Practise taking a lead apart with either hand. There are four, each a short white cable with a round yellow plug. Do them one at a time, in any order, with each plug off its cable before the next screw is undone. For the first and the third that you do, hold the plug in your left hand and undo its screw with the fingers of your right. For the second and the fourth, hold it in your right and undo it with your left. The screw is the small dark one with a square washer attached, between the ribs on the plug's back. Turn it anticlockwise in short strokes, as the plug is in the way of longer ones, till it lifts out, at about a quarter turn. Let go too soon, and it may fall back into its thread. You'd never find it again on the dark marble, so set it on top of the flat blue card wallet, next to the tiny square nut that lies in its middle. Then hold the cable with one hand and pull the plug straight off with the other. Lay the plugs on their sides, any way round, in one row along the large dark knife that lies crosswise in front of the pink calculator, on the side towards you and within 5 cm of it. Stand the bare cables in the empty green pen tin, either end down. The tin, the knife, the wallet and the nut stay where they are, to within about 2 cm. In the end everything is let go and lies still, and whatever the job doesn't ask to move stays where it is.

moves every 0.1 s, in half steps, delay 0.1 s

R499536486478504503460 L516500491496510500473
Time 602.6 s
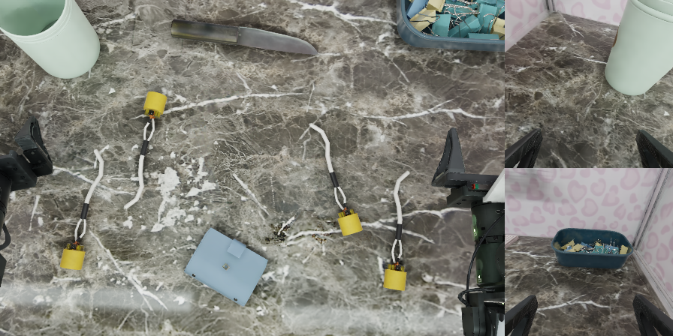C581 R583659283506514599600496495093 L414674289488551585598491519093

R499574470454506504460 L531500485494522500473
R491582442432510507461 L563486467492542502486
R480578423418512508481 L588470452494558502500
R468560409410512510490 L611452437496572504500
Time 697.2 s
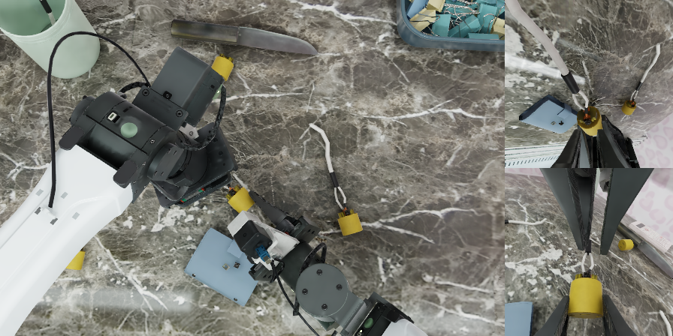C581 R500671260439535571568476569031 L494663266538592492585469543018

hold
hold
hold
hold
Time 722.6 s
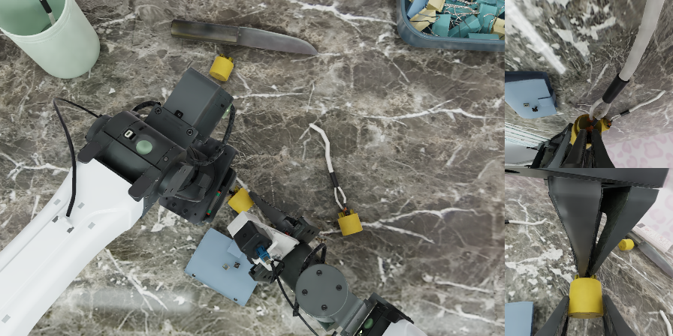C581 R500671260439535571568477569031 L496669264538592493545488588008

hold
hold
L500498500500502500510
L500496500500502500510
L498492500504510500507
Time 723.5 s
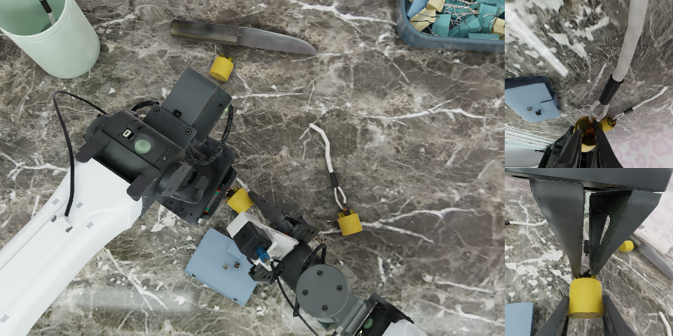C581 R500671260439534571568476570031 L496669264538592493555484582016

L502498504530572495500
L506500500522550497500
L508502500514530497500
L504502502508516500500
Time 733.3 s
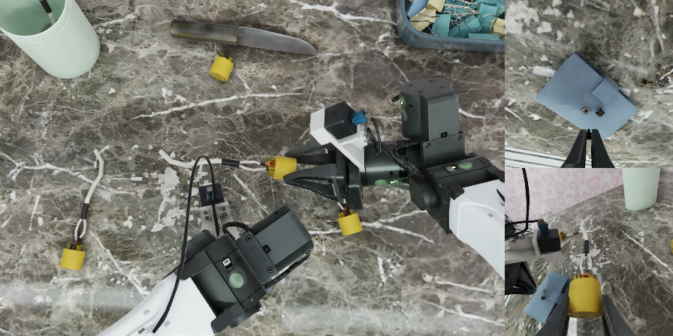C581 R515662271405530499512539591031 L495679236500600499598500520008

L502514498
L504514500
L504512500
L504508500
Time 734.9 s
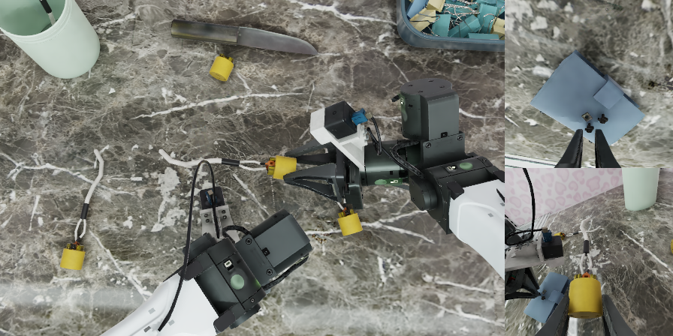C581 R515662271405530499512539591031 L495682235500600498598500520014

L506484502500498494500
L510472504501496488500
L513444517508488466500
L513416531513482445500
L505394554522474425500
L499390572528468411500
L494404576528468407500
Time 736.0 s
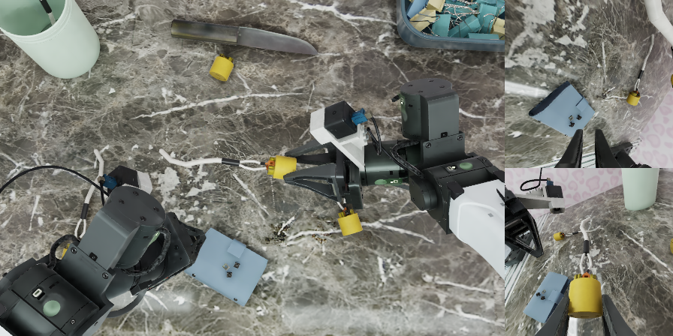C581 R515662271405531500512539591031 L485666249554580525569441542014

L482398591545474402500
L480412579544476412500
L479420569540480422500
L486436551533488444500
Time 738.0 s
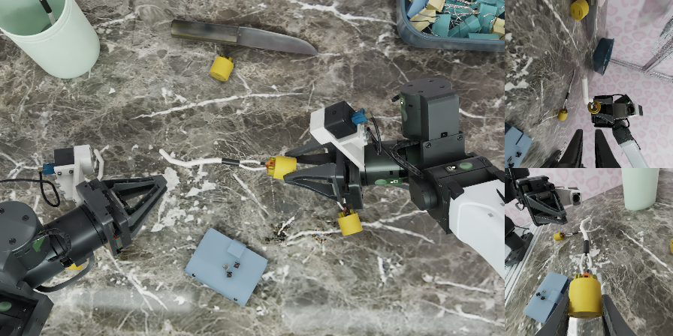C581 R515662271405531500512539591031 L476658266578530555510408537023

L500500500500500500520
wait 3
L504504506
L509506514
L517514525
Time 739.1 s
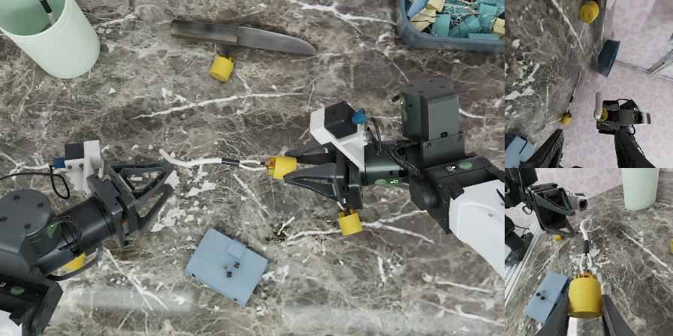C581 R515662271405531500512539591031 L477663269578533553511409540051

L520492535506498500500
L519498531
L515498527
L517498525
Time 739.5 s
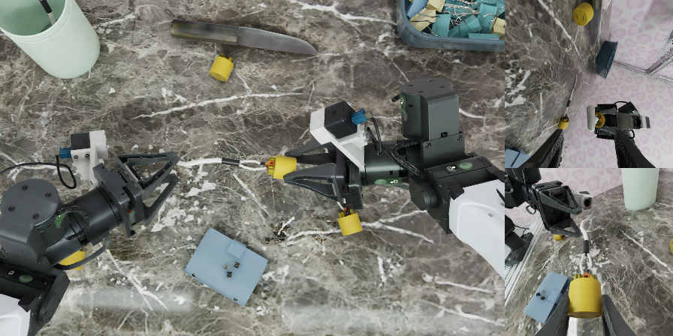C581 R515662271405531500512539591031 L479663272578532554511408538051

L517496525
L519498527
L515496523
L511496518
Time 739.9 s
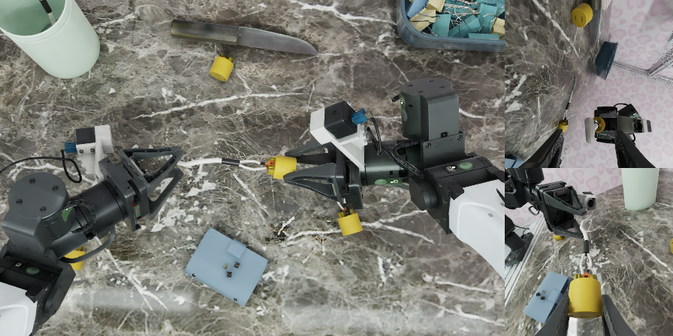C581 R515662271405531500512539591031 L481664274578532554511408538051

L509494514
L509496514
L509496512
L509496512
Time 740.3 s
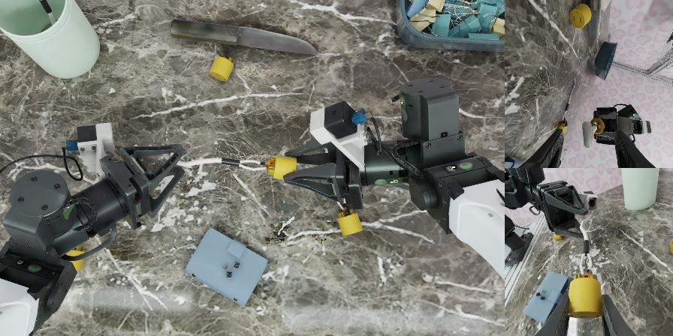C581 R515662271405531500512539591031 L481663275578531554511408537051

L508496510
L504498508
L502500504
hold
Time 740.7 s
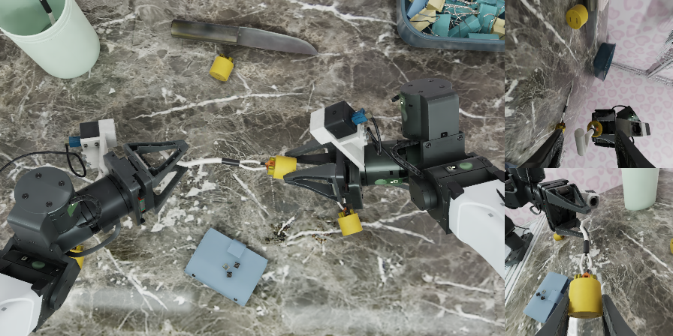C581 R515662271405531500512539591031 L482663276578531555510408537051

hold
hold
L500500500500500500460
L500500500500500500460
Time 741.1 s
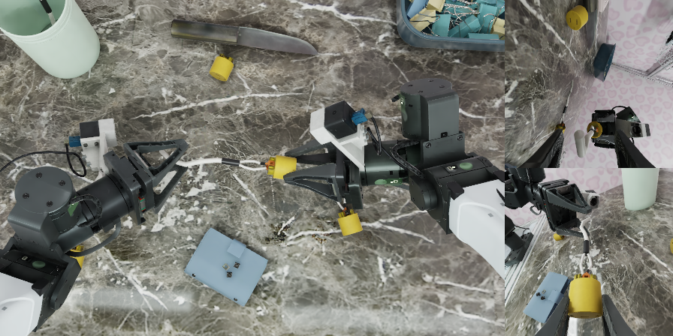C581 R515662271405531500512539591031 L482663276578531555510408537043

L500500500500500500467
L500500500500500500488
L500500500500500500495
hold
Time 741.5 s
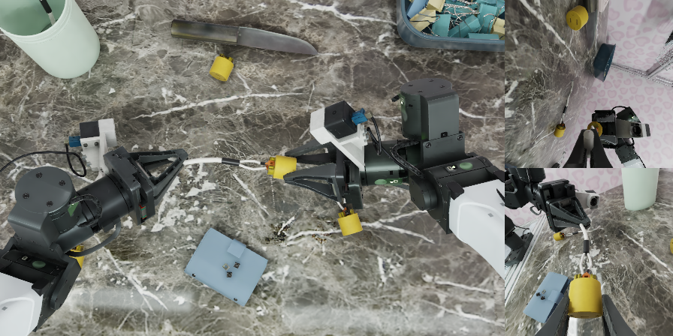C581 R515662271405531500512539591031 L482663276577531555510408537005

hold
R504500498 L498500500
R510502494500498500490 L496500500
R520502491 L492500500
R529504489 L486500501
R535504486 L480500503
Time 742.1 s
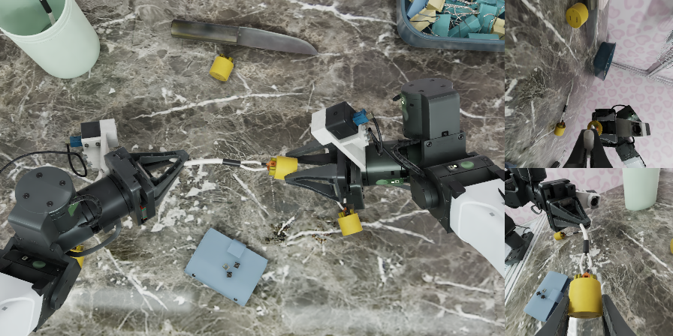C581 R515662270405531499511539592031 L483663276579530554510408537005

R537504488 L476500507
R533502488 L470500509500494502496
R530500491 L467502512500492502496
R519496487 L476502505
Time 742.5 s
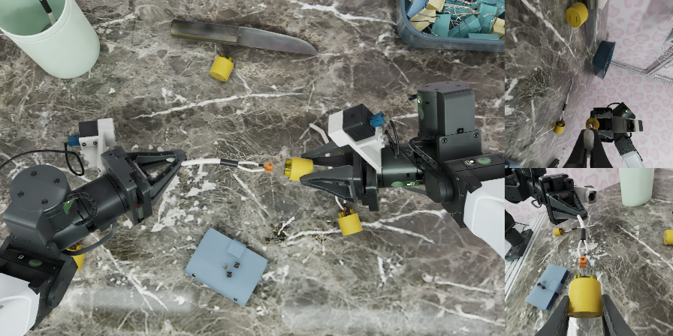C581 R521663270405532500513539591031 L481663276579530554510408537005

R515494487500494504490 L482500499
R513494487498496504490 L486500497
R512494489498496504490 L486500497
R510496490496498504490 L488500495
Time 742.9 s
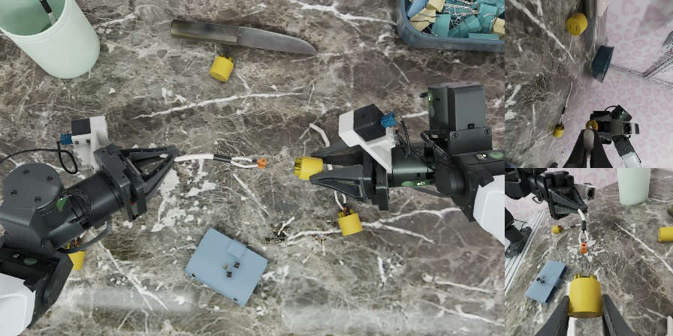C581 R524663271405532501514537592031 L479663278578530556509408538005

R504496492496498506490 L490500494
R502496492496498506490 L492500492
R500496490496496506490 L494500492
R500496490496496506490 L494500492
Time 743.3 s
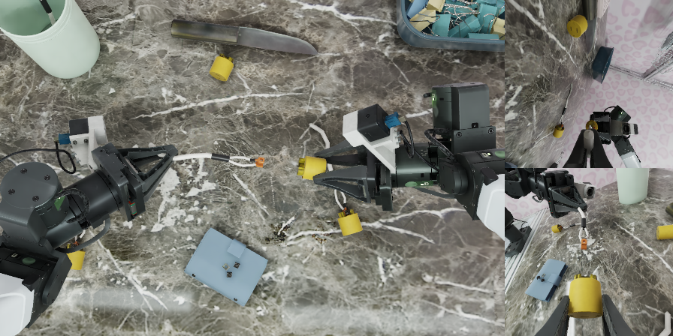C581 R525663271405533501514537592031 L478663278577530556509408538005

R500494490496496506490 L494500492
R500494490496498506490 L494500492
R498494492 L496498494
R498496494 L498500494
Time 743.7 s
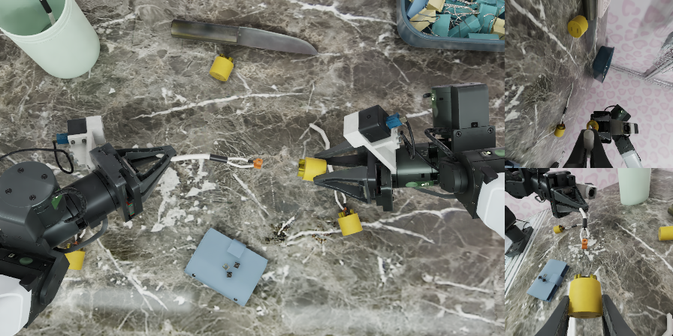C581 R525663270405531500512538592031 L478662278578530555509408537005

R500498494 L500504494
R500500496 L500506496
R500502496 L498504496
R500502496 L500502498
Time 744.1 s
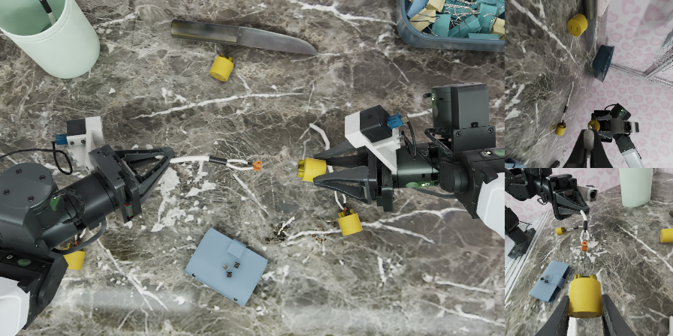C581 R525662270405530499511538592031 L478662277578530555510408537005

R500502496
hold
hold
hold
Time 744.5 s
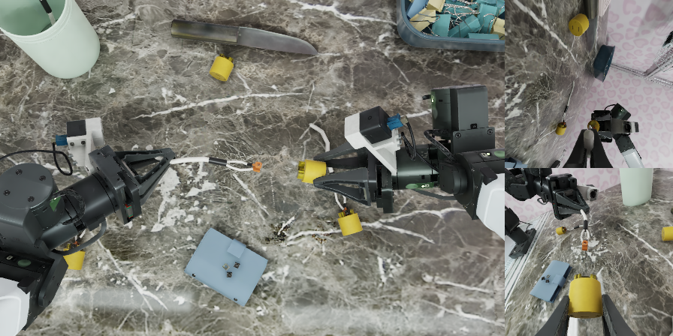C581 R525663269405530499512539591031 L478663277578531555510408537005

hold
R497500526504512494490 L490508496499500512496
R494500552508526490490 L482516491497502522496
R490504579509550482490 L461500490504502538496
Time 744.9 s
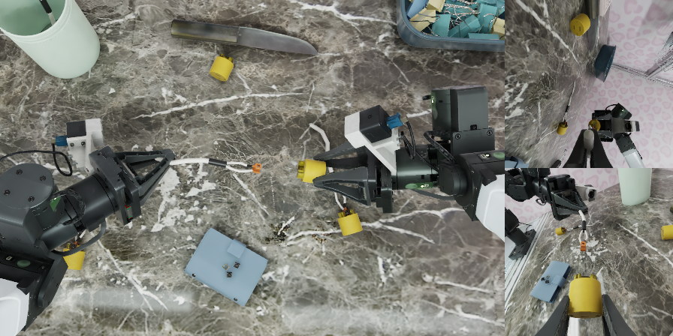C581 R525663270405530501514541590031 L477663276578532554512408538005

R487500599511570477490 L444482497510502552496
R479502609513586471490 L430450507521502563496
R480504623515598469490 L422434512527502573496
R486508627516606467490 L416434510526502579496
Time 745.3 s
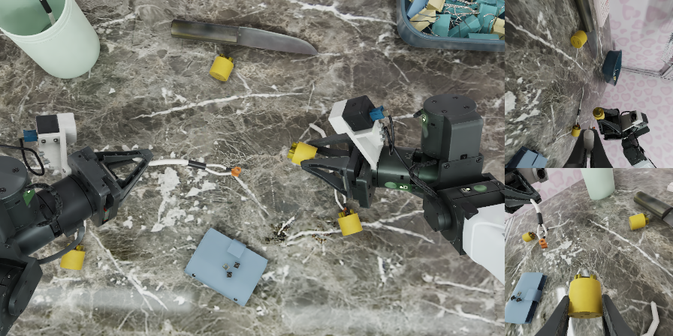C581 R521668277413543525542538582031 L470656276570543557532410528005

R496510624516610467490 L414442508524502581496
R502514620516610465490 L412446510522500583496
R506520618516610465490 L412444512524500583496
R502526622518606465490 L413436514526500583496
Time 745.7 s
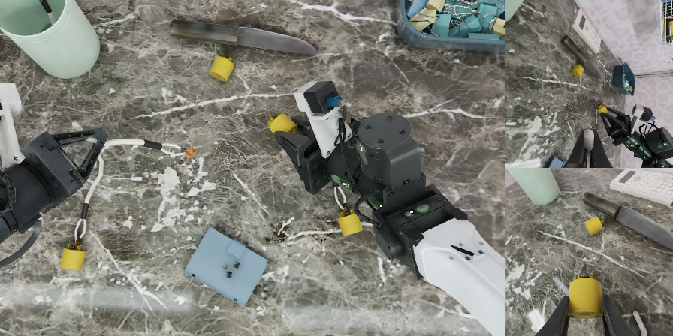C581 R515673289440556557578525557031 L458641279553553566562423512005

R499526616518604465490 L413426518528500583496
R497532606519592469490 L413420522530500581496
R494536594517580473490 L413414526530500581496
R501536572515560479490 L413412532530498579496
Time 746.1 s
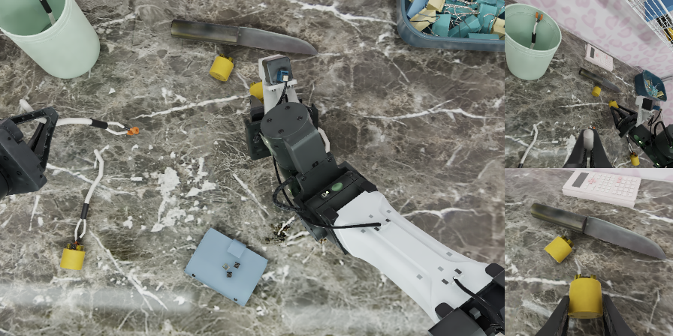C581 R507681303475560576597509524031 L447629283533557575586449500005

R507534554513544485490 L414408540530498579496
R514522535512530489490 L418412554525498573496
R511512527512520493490 L421420568519498567496
R511512518508514494490 L440444593508496550496
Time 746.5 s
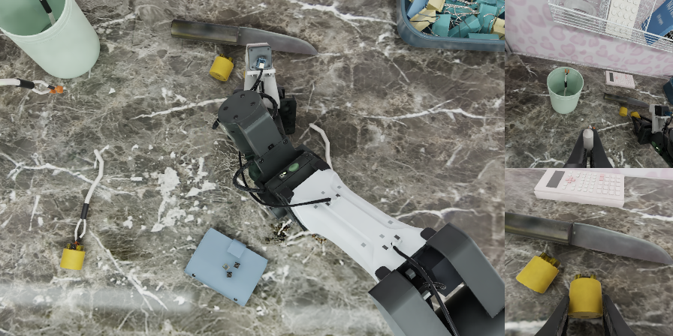C581 R505686310492559580600504508031 L436613289515551585598482494005

R511514512506512494490 L457462612500496536496
R510514510506510494490 L478492627491498520496
R510514510506510494490 L486516633485496513496
R510514510504510494490 L490554619480496507496
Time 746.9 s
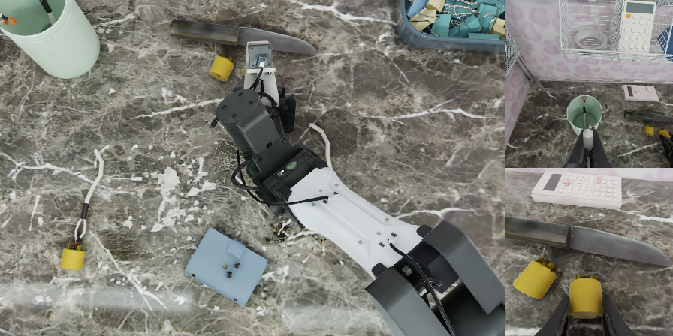C581 R505686311493558581600504506031 L431606307507551586600498493005

R510514508504510494490 L493580604476496505496
R510514508504510492490 L493612572472496505496
R510514508504510492490 L493626554472496503496
R510512506504508494490 L492636536470496503496
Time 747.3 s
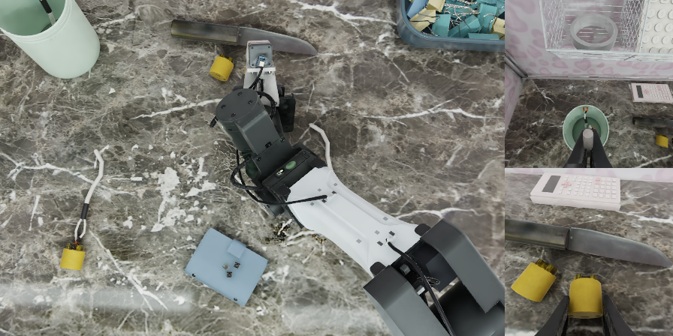C581 R505686312494557582600503505031 L431619323506561579600499494005

R510512500502504494490 L492644532468496504496
R510512498500504494490 L492648532466496504496
R508512498 L492648532464496504496
R508512498 L491616526472496505496
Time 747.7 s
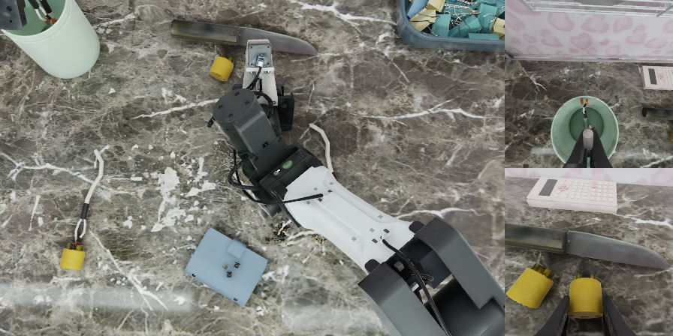C581 R505686312496555583600502503031 L431639327506573568600498494005

R506512498 L491576522480496505496
R506512496 L491534516490498504496
R504512496 L493512516
R504510496 L493510512
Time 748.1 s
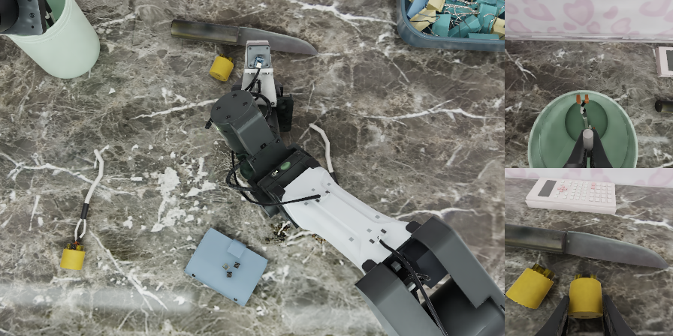C581 R505686312498555584600502502031 L431651329505580560600498494005

R504510496 L492516510
R502510494 L492520508496496502496
R502510494 L492520508
R502510494 L492520508
R502510496 L492520508
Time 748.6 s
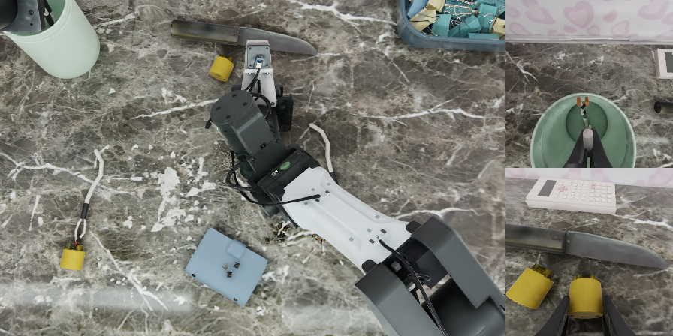C581 R505687312498555584600502502031 L431651329505580560600499494005

R502508496 L492516508
R500508496 L494508506
R500506496 L494500502
R502506496 L496494500
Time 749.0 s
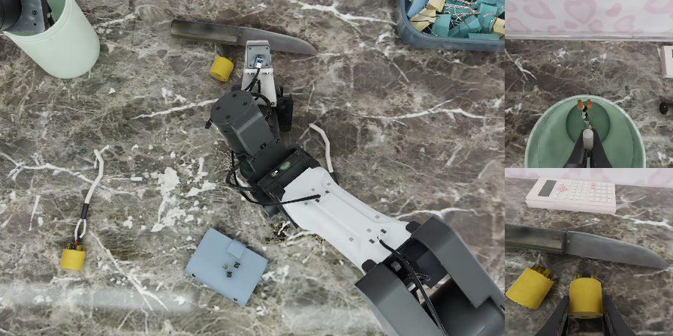C581 R505687312498555584600502502031 L430653330504581559600500495005

R502506498 L498496500
R502506498
R500506496
R500506496
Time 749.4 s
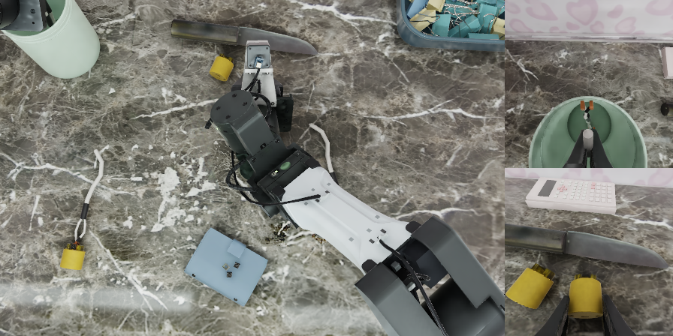C581 R505687312498555584600502502031 L430653331503580559600500495005

R500506496
R502506498
R502506498498498500514 L502500500500500500540
R502506498498498500514 L502500500500500500540
R500506496498498500513 L502500500500500500527
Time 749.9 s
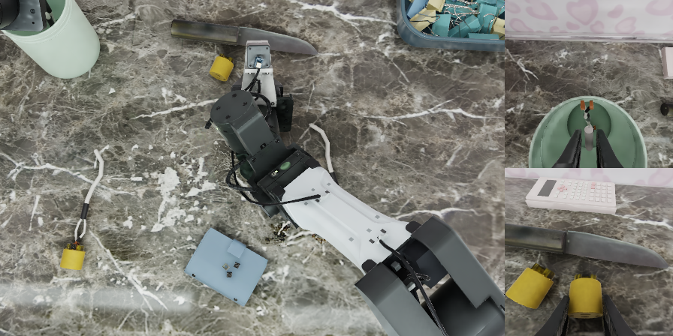C581 R506688312498556583600500502037 L430653330503581559600500495030

R494482506506500504500
R496486506
R496486506
R494474504 L499490488496502500500
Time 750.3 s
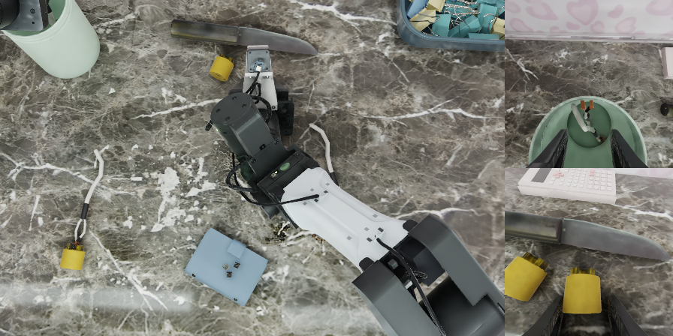C581 R506690311499558582600499502043 L430653330503581559600500495043

R494462500 L499480476492502500500
R495428488 L500444458494502500500
R497392474 L499410444498500500500
R520382463498504506500 L497398432504500500500
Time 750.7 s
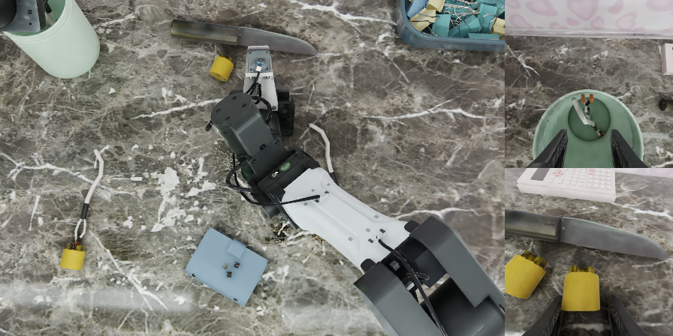C581 R507689309500560580600497502044 L430651328503583556600500495043

R532374462499510514500 L497390428512498499500
R542374466499516520500 L495402426514496499500
R533392478503514520500 L495442438508496500500
R539406480501516520500 L511480441506494502500
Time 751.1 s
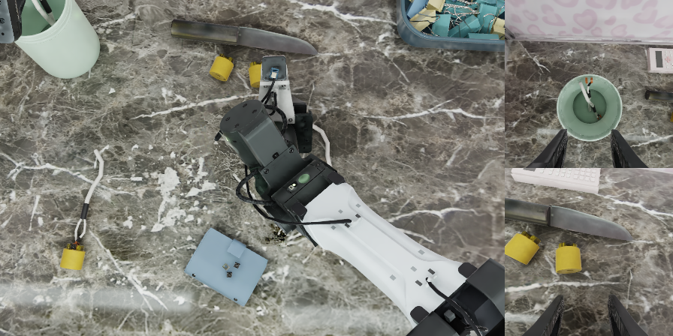C581 R513681300502567574600495501044 L429635319502579561600500496043

R553416479497520518500 L529504441504494502500
R567414473493522518500 L541506436508492500500
R551412484499520520500 L542484456514494499500
R549410482499520520500 L546476464520492499500
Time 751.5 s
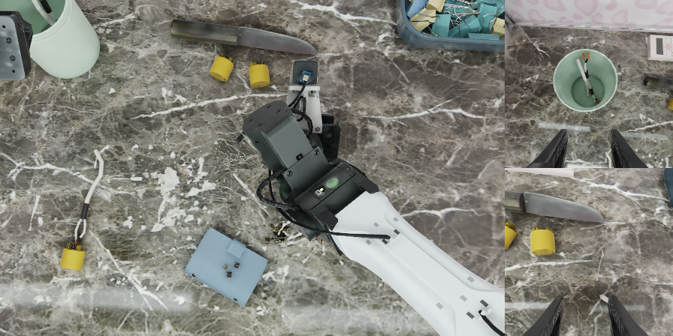C581 R523677294507575566600496494044 L433638308500581559600501499043

R553416477497520520500 L548482466520490499500
R563420471493522518500 L560498457518490499500
R553424479499520518500 L548496466514492499500
R553424479499518518500 L547494470516490499500
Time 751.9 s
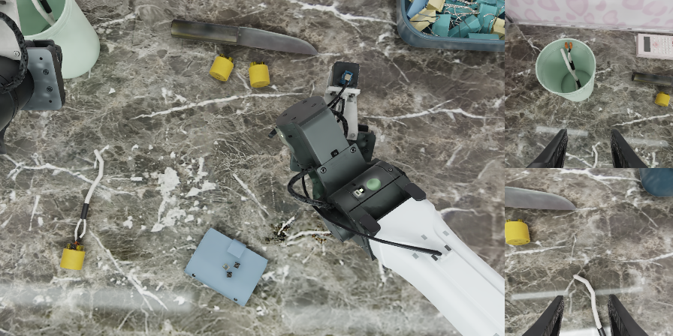C581 R533672288510582557599498485044 L442638301499578563600501501043

R555428475495518516500 L547494470518488499500
R565428471493520516500 L558502461518490499500
R551430480499518514500 L549498468516492499500
R549426480499518516500 L547496472516490499500
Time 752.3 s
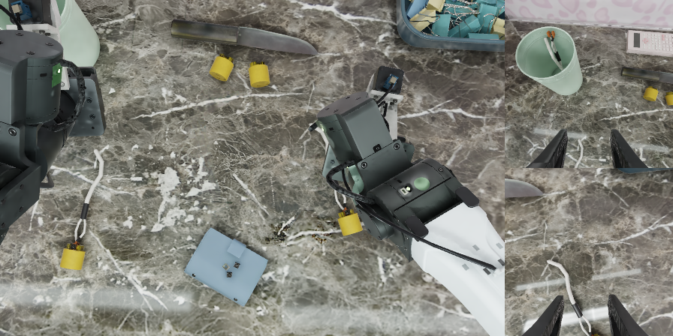C581 R543668281512588546597499477044 L452641296497575566600502503043

R551426478497518516500 L547496472518488499500
R563422477495520516500 L560502463518488499500
R549422488503518514500 L547502468514490497500
R547422488503516514500 L543500470516488497500
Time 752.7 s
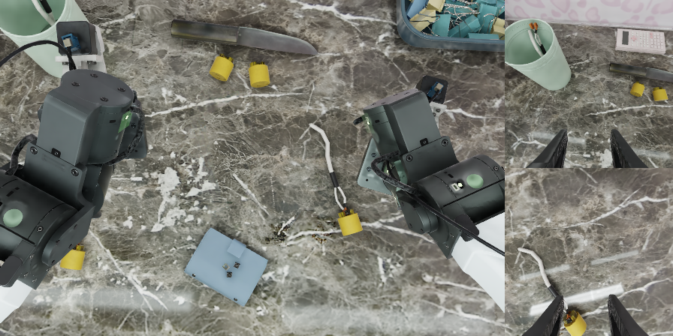C581 R554666274513594532595498468044 L462643291496572569600502504043

R551424482501516512500 L543502470516488497500
R561424479499516512500 L554510463516488499500
R553426487502514510500 L547510470514492499500
R545430488504510510500 L543518472512490499500
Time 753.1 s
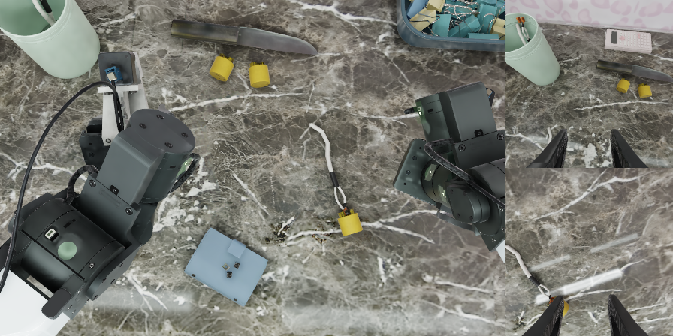C581 R563662268512597521591497459044 L472643286495568573600501506043

R543434486504508510500 L545530472510488502500
R551434484502510508500 L558540465510488504500
R540436494508508506500 L545536470508492504500
R526440503512504503500 L539532472508490504500
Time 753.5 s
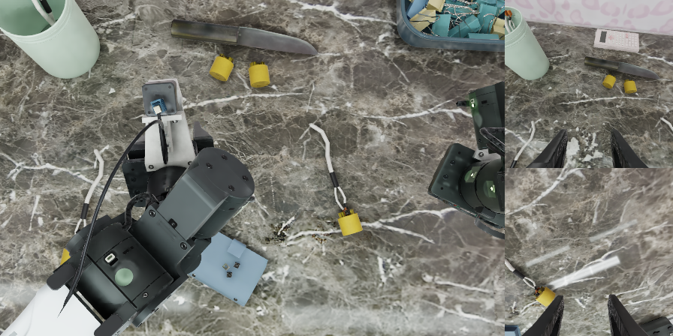C581 R572659264510599511588496453044 L482646281494565576600500507043

R516446507514502503500 L539528472512488503500
R518446509516502503500 L553536467512488503500
R517448515518502501500 L545528472510492504500
R511452520522500501500 L543520476512492501500
